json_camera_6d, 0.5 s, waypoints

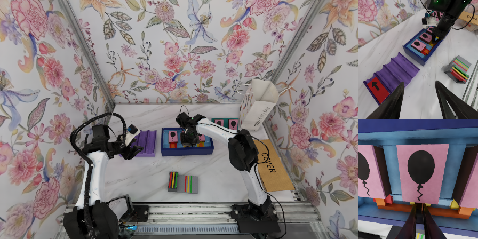R 48 149 931, -12 56 82, 99 2 13, 13. L -204 123 769, 57 0 82, 68 56 -48, 62. Camera 881, 0 -64 -77
{"right": {"position": [0.048, 0.149, 0.931], "rotation": [-0.057, -0.832, 0.552, 0.991, 0.019, 0.131], "gripper": 0.013}, "left": {"position": [-0.204, 0.123, 0.769], "rotation": [0.463, -0.827, -0.320, 0.677, 0.563, -0.475], "gripper": 0.062}}

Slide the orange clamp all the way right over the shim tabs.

{"right": {"position": [0.048, 0.140, 0.921], "rotation": [-0.046, -0.838, 0.543, 0.994, 0.016, 0.109], "gripper": 0.030}, "left": {"position": [-0.204, 0.123, 0.770], "rotation": [0.462, -0.827, -0.321, 0.677, 0.562, -0.476], "gripper": 0.062}}
